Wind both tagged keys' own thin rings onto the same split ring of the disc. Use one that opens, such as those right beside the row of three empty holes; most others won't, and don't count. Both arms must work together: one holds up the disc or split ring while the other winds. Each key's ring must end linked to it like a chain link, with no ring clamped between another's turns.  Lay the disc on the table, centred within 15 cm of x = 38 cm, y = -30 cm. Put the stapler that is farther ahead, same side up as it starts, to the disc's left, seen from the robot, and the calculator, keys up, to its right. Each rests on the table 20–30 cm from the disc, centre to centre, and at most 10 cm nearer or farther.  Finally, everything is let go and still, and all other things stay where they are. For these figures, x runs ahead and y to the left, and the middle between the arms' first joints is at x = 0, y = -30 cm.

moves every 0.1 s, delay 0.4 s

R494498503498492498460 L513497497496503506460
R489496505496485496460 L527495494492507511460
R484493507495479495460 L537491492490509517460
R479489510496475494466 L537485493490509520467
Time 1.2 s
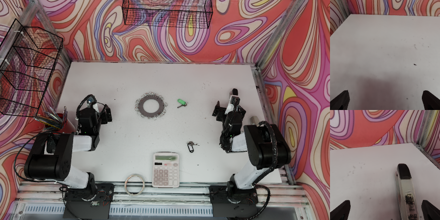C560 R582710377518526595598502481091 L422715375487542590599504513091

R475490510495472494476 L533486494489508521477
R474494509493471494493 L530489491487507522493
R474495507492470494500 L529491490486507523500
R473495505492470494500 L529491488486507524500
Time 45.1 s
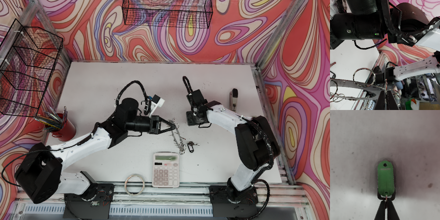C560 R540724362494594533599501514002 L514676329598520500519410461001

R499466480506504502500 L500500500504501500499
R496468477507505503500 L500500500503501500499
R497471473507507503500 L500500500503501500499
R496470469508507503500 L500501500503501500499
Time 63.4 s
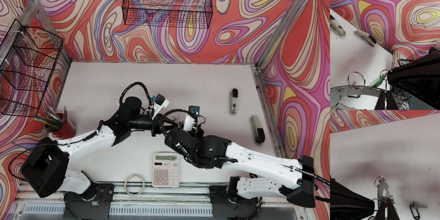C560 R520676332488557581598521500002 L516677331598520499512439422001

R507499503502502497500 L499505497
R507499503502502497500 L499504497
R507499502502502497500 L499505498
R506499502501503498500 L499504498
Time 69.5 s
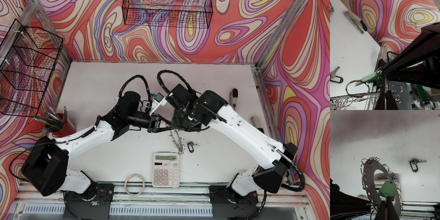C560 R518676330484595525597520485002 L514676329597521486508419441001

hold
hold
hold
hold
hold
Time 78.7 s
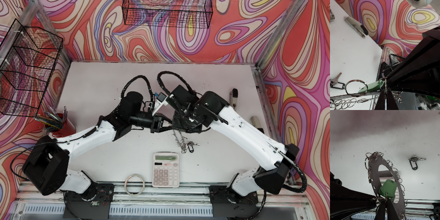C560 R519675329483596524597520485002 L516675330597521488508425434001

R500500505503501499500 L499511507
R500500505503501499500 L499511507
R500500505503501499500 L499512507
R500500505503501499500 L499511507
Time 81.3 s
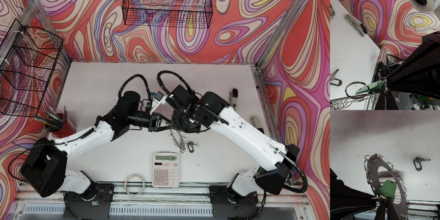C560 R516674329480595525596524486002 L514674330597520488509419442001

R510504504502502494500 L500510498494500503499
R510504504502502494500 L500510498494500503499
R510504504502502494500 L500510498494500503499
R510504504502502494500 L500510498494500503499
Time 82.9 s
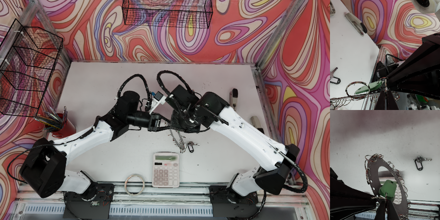C560 R516674329479595525596524486002 L514674330597520488510417445001

R509502506503502495500 L499506500
R509501505503502496500 L499505500
R508501505503502496500 L499505500
R508501505503502496500 L499504500
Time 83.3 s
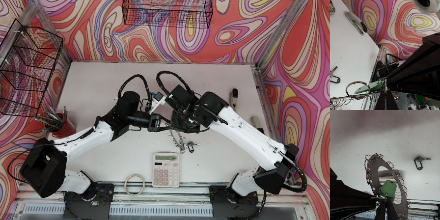C560 R516675329480595524596524486002 L514675329597520488510417445001

R508500505503502496500 L499504500
R508500505502502497500 L499504500
R507500504502502497500 L499504500
R506500503501502498500 L499503500
R506500503501501498500 L499503500
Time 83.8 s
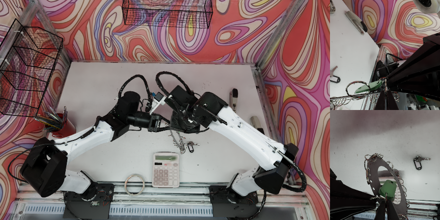C560 R516675329481595524596523487002 L514675329597520487510417446001

R506500503 L499503500
R506500503 L499503500
R505500503 L499503500
R505499502 L499503500
R505499502 L499503500
R505500502 L499503500
R505500502 L499503500
R505499502 L499503500
R505499502 L499502500
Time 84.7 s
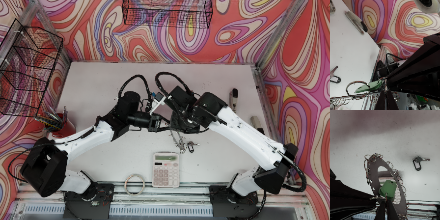C560 R516675329482595525597522487002 L514675329597520487510417445001

R504500502 L499503500
R504499502 L499503500
R504500502 L499502500
R504500502 L499502500
R504499501 L499502500
R504500501 L499503500
R508501501 L495502501
R511502501 L492502502
R513502500 L489502502
R515501499 L488500501
R516499498500502498500 L490499499
R517498496499502497500 L491499498
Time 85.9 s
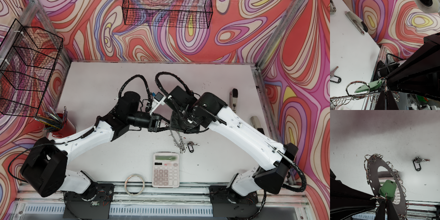C560 R516676329481595525597522488002 L514676330597521488511417445001

R516498495499503496500 L493498496498502499499
R515498495499503496500 L494499496497502499499
R513497495499503496500 L497499495497502499499
R512497496499503496500 L498499495497502499499
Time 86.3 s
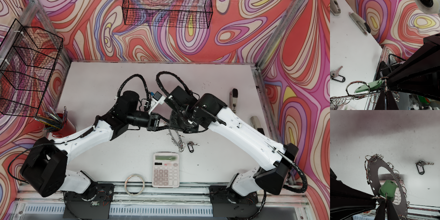C560 R515676330479594527596525489002 L513676331597522490513418444001

R510496496499503496500 L500500495497502499499
R508496496499503496500 L502500495497502499499
R508496496499503496500 L502500495497502500499
R508497496499502496500 L501501496497502500499
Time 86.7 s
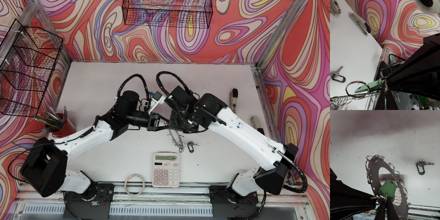C560 R515676330479594527596525489002 L513676331597522490513418444001

R507497497500502496500 L500500497497501500499
R507496497500502497500 L500500497
R507496497500502497500 L500500497
R507496497500502497500 L500500497
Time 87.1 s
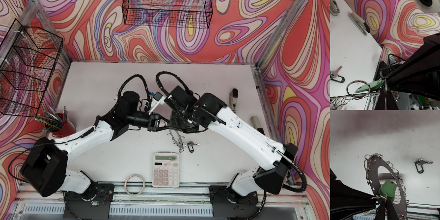C560 R516676330480595526596524488002 L513676331597522489512418444001

R507496497500502497500 L500500497
R507496497500502497500 L500500498
R507496497500502497500 L500500498
R507496498500502497500 L499500498
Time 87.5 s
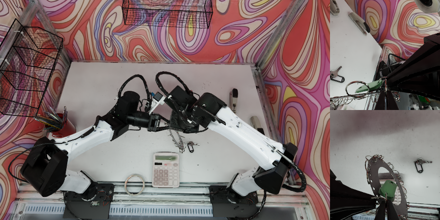C560 R516676330480595526596523488002 L513676331597522489512418444001

R507496498500502497500 L500500498
R507496498500502497500 L500500498
R507496498500502497500 L499500498
R507496498500502497500 L499500498
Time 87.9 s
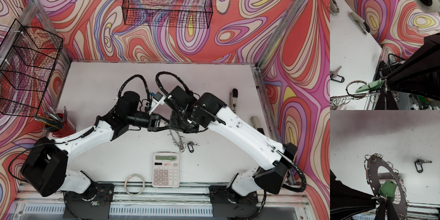C560 R516676330480595525597523488002 L513676331597522489512418444001

R507496498500501497500 L499500498
R507496498500502497500 L500500498
R507496498501502497500 L500500498
R507496497501501497500 L499500498
R507496498501501497500 L499500498
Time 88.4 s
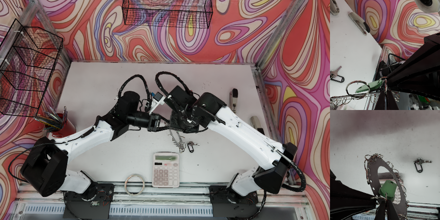C560 R516676330481595525597523488002 L513676331597522489512418445001

R507496498501502497500 L500500498
R507496498501502497500 L500500498
R507496498501502497500 L502499499
R507496498502502497500 L504498501
R506496498503501497500 L505497503
R506496498504501498500 L507496505
R503496497510501499500 L506495505498498499499
R493498485511497502500 L504493515501492499499
R488498480514494505500 L502493523502487500499
R484495480516493507500 L501494525503485500499
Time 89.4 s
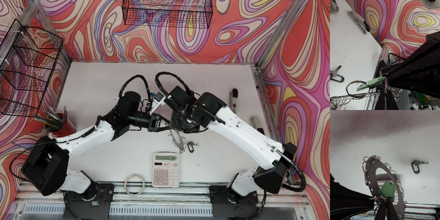C560 R518676332486595529597519486002 L514677329597522486511417446001

R484495483517494508500 L501495526504483500499
R484495486517494508500 L500496527505482500499
R483497486511494508500 L498497528505482500499
R483497486504494508500 L496495529506484499499
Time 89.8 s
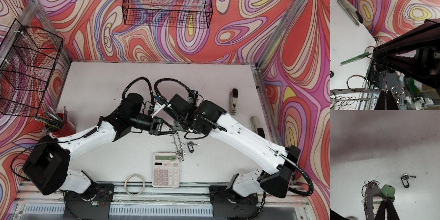C560 R522677334496588547598512486002 L515677325596521479508414449001

R483498486499494509500 L496493529507485499499
R483501483495493508500 L496491529507485498499
R484503480492492507500 L494490527507486499499
R484504479491491507500 L493490525506486499499
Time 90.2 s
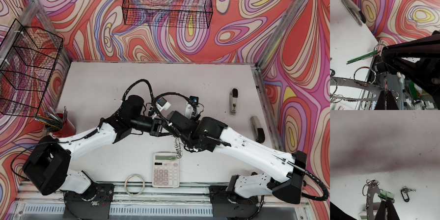C560 R523676334497575566599513490002 L515679325596522482511414451001

R485504481490492507500 L491489524506486499499
R488505484489493506500 L489490523506487499499
R490507487489494504500 L488491524505487500499
R492506490490495503500 L487491523505487500499
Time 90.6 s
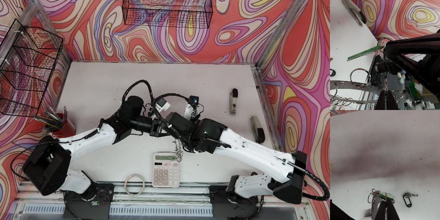C560 R522675335496572569598515490002 L515680325596521483510414450001

R494503493493497502500 L489493522505488500499
R496501496495498501500 L491494522505488500499
R498501498 L493495523505488500499
R500502500 L494496524504488500499
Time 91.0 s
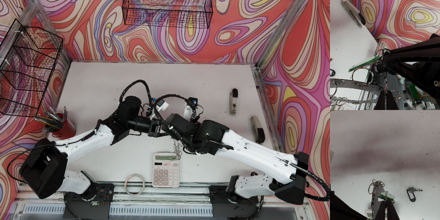C560 R519676331490576564598519494002 L513678325597521484510414450001

R500503501 L494495524505488500499
R500502502 L494494524505488500499
L496494522505489500499
R500499502 L498496518504491500499
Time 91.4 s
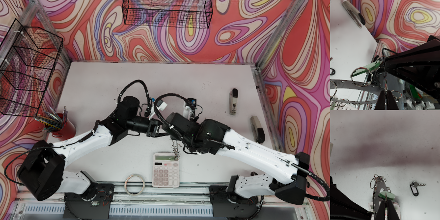C560 R518675330486578561598521495002 L513678324597520484510414450001

R501498502 L500498513503493500499
R500499501 L500498510502495500499
R501499501 L501499506501497500499
L501499503
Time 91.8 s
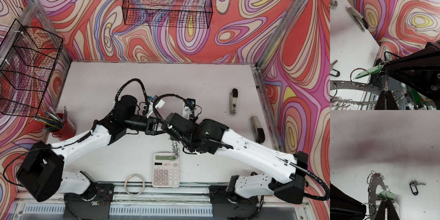C560 R518676329487579560598520495002 L511677327597521489512415449001

hold
hold
hold
hold
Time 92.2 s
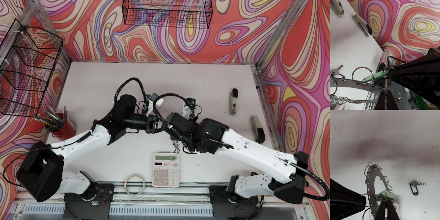C560 R518676330487579560598520495002 L511677330598521495515416447001

hold
hold
hold
hold
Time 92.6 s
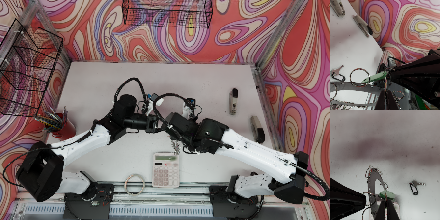C560 R518676330487579560598520495002 L511677330598521495515416447001

hold
hold
hold
hold
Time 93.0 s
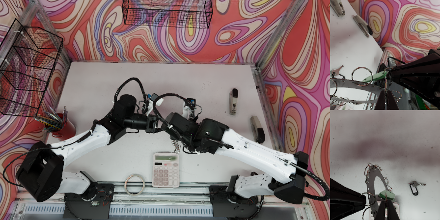C560 R518676330487579560598520495002 L511677330598521495515416447001

hold
hold
hold
hold
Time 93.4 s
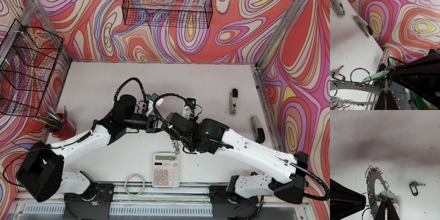C560 R518676330487579561598520495002 L511677330598521495515416447001

hold
hold
hold
hold
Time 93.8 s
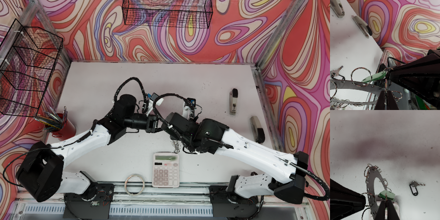C560 R518676330487579561598520495002 L511676330598521495515416447001

hold
hold
hold
hold
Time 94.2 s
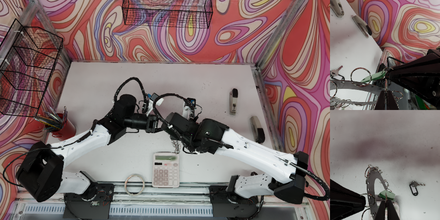C560 R518676330487579561598520495002 L511676330598521495515416447001

hold
hold
hold
hold
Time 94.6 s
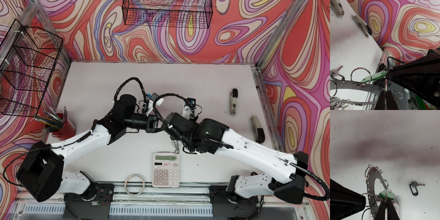C560 R518676330487579561598520495002 L511676330598521495515416447001

hold
hold
hold
hold
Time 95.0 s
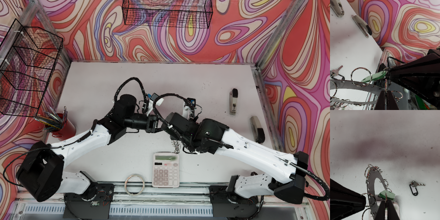C560 R518676330487579561598520495002 L511676330598521495515416447001

hold
hold
hold
hold
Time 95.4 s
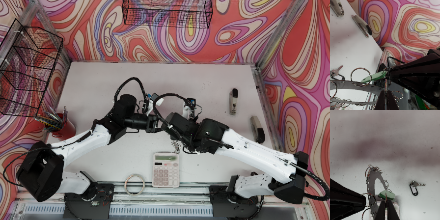C560 R518676330487579561598520495002 L511676330598521495515416447001

hold
hold
hold
hold
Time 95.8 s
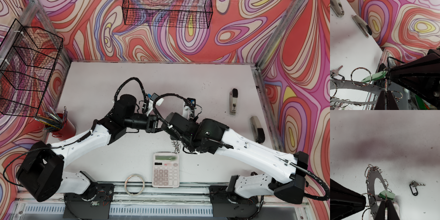C560 R518676330487579561598520495002 L511676330598521495515416447001

hold
R501500500492500501500 L500500499495502501499
R501501500484500501500 L501500497491504501499
R500500498477500502500 L501500496488505501499
R497504494473498502500 L500501495487505501499
R498509489471496502500 L498502496489504502499
R499510486471496501500 L498502498492502502499
R498509485476495501500 L498502499495501501499
R495507485482495501500 L498503499496500501499
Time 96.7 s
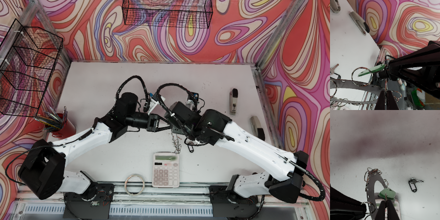C560 R520674333487584552597522489002 L512676330597520490513414451001

R495506487488496501500 L499503500497500501499
R494504490492497501500 L500504500497500501499
R492502494494498501500 L501504500
R490502496496498501500 L503503500
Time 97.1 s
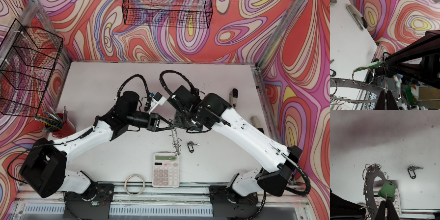C560 R520675332485594532597521484002 L513675329597520486512411456001

R491502497496498501500 L502501499
R493503496496499501500 L502500499
R494502496497499501500 L502499499
R494502496497499501500
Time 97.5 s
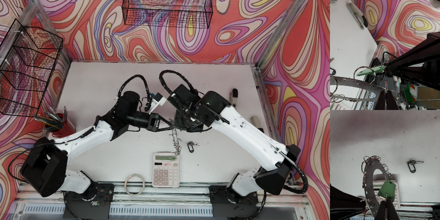C560 R520675330484595527597520485002 L513676329597521486513410458001

R494502497497499501500
R494502497497499501500
R495502497
R497502498
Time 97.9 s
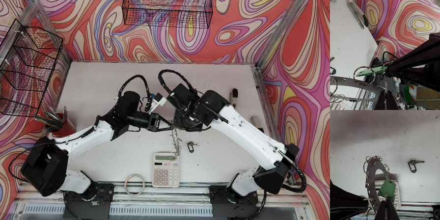C560 R519675331484595526597520485002 L513677329597521486514410459001

R498501498
hold
hold
hold
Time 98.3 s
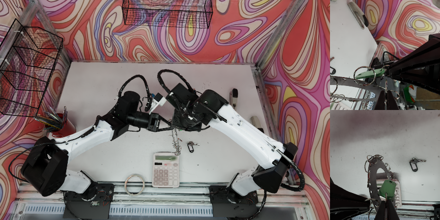C560 R518675330484596524597520485002 L513677329597521486514410459001

hold
hold
hold
hold
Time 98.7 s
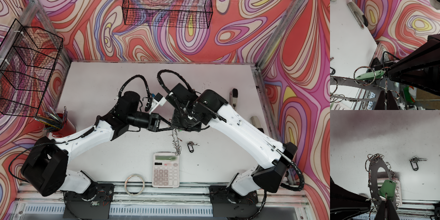C560 R518676330483596523597521485002 L513676329597521485513410459001

hold
hold
hold
R499499500 L501500499
